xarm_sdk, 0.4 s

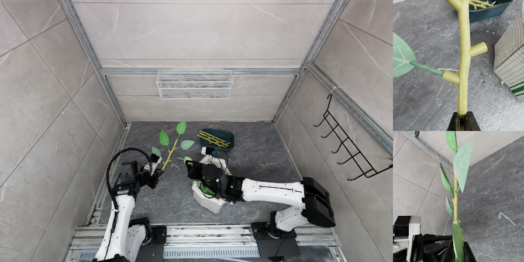R 242 93 254, 74 62 -27, 25 -62 -75, 8. L 248 238 161, 60 -52 -61, -60 -79 8, 8. Camera -127 77 902, 65 -3 -76, -4 -100 1
right.set_servo_cartesian([241.6, 92.5, 254.2, -109.7, -37.4, -37.6])
right.set_gripper_position(70)
left.set_servo_cartesian([247.8, 238.1, 161.4, 172.8, -52.0, -31.5])
left.set_gripper_position(77)

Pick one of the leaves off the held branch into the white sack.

right.set_servo_cartesian([236.9, 76.3, 256.3, -117.0, -39.4, -27.3])
right.set_gripper_position(0)
left.set_servo_cartesian([247.8, 238.4, 161.2, 172.8, -52.0, -31.4])
left.set_gripper_position(0)
